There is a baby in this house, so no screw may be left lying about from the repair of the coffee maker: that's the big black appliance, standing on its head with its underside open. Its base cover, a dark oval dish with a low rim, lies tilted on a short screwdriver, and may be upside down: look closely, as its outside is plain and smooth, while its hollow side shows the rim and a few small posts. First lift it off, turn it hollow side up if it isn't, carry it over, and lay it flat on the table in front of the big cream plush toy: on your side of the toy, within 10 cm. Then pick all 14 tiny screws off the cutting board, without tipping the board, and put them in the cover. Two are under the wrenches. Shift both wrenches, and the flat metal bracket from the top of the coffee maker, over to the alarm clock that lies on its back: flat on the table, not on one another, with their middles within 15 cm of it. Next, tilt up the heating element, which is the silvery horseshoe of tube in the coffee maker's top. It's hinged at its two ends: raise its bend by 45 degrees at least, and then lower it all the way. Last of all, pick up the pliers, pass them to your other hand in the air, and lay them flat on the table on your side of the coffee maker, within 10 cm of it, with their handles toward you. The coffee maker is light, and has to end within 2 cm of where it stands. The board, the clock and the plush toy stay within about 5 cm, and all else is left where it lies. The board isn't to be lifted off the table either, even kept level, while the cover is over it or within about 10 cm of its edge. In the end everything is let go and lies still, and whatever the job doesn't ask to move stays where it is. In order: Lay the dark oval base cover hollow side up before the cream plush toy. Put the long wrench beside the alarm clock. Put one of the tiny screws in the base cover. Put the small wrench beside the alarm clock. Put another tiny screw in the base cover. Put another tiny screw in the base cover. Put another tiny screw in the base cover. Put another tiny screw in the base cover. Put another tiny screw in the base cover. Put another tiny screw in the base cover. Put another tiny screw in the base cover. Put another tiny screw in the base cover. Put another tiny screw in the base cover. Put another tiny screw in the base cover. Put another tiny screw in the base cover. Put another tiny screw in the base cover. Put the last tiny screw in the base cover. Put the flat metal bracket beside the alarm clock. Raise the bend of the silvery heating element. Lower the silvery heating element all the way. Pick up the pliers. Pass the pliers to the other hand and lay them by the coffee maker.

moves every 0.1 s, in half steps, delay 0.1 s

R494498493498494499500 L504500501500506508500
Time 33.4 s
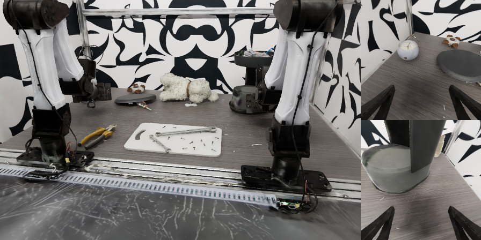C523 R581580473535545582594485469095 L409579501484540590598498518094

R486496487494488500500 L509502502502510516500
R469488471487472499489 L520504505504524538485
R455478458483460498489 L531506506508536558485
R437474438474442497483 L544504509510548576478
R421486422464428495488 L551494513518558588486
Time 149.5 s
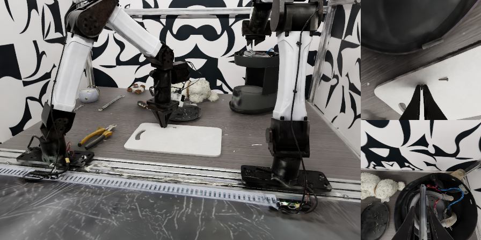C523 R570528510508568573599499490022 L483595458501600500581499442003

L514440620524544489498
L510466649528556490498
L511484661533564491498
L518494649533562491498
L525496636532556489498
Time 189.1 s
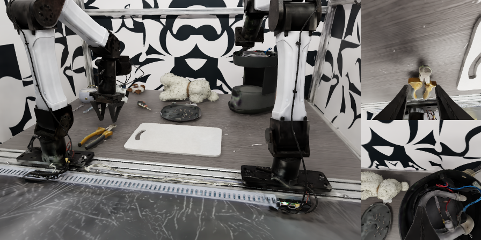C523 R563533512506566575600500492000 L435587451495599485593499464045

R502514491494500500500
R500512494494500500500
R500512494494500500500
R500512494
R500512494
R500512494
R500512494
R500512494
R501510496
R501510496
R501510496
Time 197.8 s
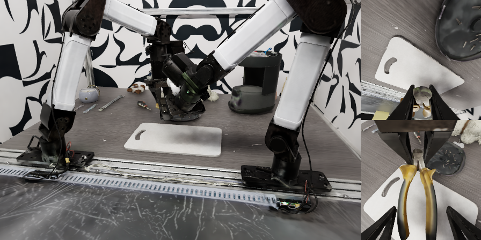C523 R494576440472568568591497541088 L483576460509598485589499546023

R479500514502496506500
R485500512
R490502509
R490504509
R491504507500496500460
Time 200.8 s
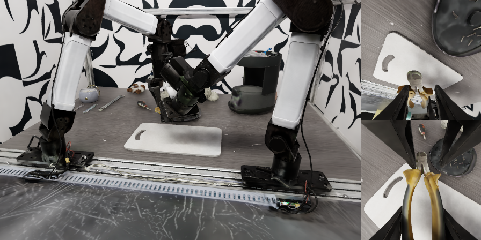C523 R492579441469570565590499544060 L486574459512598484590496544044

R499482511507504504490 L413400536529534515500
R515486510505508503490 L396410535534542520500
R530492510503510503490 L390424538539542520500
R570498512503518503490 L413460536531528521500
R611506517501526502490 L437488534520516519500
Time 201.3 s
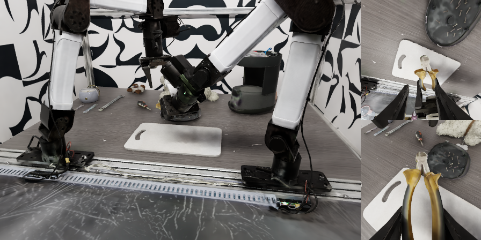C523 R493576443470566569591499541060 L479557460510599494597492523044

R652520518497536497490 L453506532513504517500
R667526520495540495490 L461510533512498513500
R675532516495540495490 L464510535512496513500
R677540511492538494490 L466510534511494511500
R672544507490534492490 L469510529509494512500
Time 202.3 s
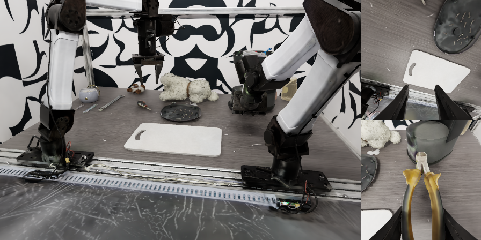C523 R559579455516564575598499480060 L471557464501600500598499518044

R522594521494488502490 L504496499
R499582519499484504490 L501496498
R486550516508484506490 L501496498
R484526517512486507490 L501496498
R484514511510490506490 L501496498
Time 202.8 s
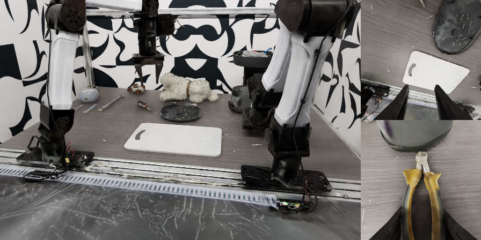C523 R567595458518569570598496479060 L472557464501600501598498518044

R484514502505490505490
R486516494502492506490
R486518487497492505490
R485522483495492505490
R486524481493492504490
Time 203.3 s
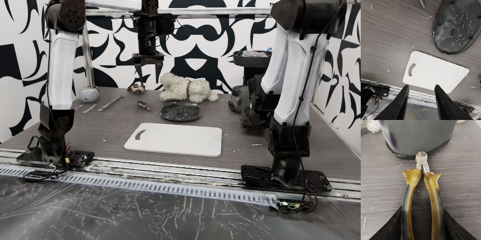C523 R567594461517564575598498480060 L472556464502600501598498518044

R486524481493492504490
R487522483493492504490
R491514490495494504490
R495508495
R496508495
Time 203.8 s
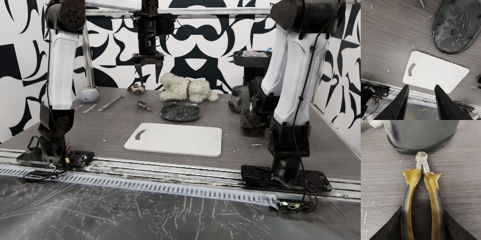C523 R566596460514565574598499483060 L472556464502600501598498518044

R500506494
R502506493
R502506493
R503506495
R502506493
R502506493
R500506494
R500506494
R501506496
R501506496498500499522
R501504496498500499522
R501504496498500499520
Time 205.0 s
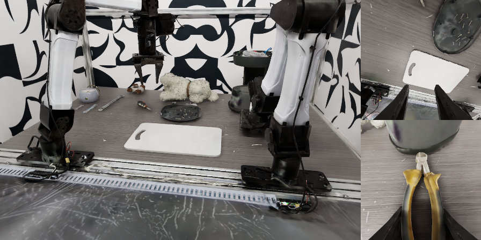C523 R565596460513565575599500483071 L472556464502600501598498518044

R501502496
R500486494
R500468494
R500424492
R498388494496500501500
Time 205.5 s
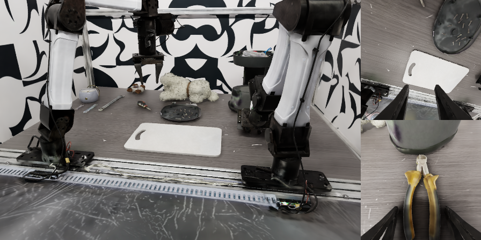C523 R565595459513566574599499484081 L472556464502600501598498518044

R497366490488500503500
R496372476474500505500
R495422460462500504500
R494464450457500503500
R497504453464502504500
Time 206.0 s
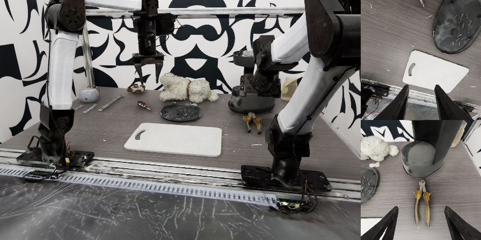C523 R565565460513565575599499484081 L472556464502600501598498518044

R497510466476502504500
R497502482489502505500
R495488497
R495480504
R496478507505502505500
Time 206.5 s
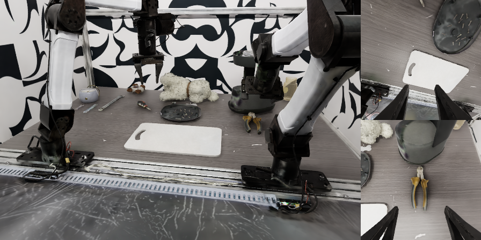C523 R565569454513576564599497484081 L472556464502600501598498518044

R496478509505502505500
R496482507505502503500
R497488505
R501496502
hold
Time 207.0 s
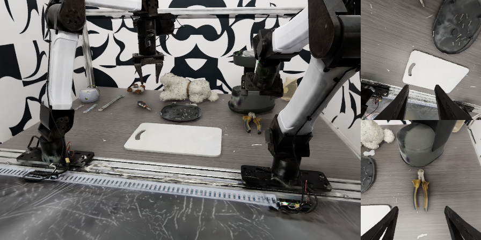C523 R565566455512575565599499483081 L472556464502600501598498518044

hold
hold
hold
hold
hold
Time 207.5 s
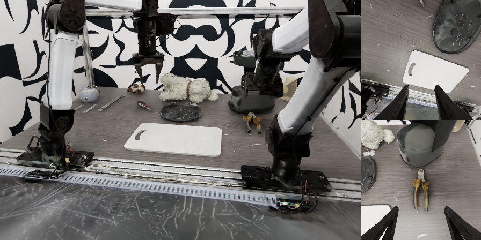C523 R565566455512575565599499483081 L472556464502600501598498518044

hold
hold
hold
hold
hold
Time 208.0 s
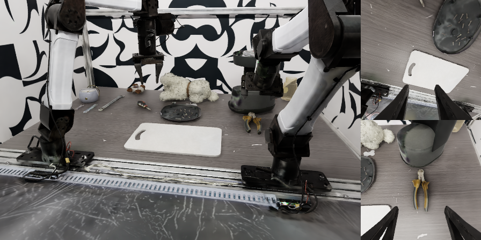C523 R565566455512575565599499483081 L472556464502600501598498518044

hold
hold
hold
hold
hold
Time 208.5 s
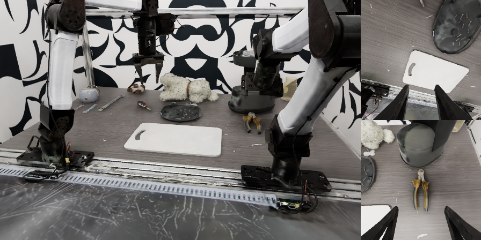C523 R565566455512575565599499483081 L472556464502600501598498518044

done
